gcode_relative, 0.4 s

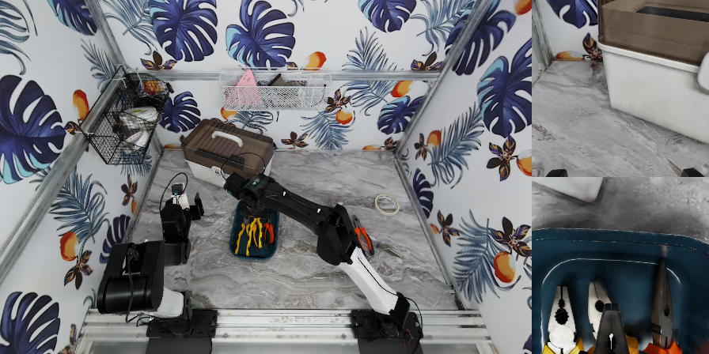R 349 87 83, 34 -4 -94, -9 -100 1, 27. L 379 338 134, 97 9 -23, 10 -100 0, 63. Camera -134 61 882, 63 0 -78, 0 -100 1

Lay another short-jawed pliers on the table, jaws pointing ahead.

T1 G91 G1 X0.5 Y1.1 Z2.9 A0.6 B-0.1 C-0.1 S0.0
T2 G91 G1 X0.0 Y0.0 Z0.0 A0.0 B0.0 C0.0 S64.2
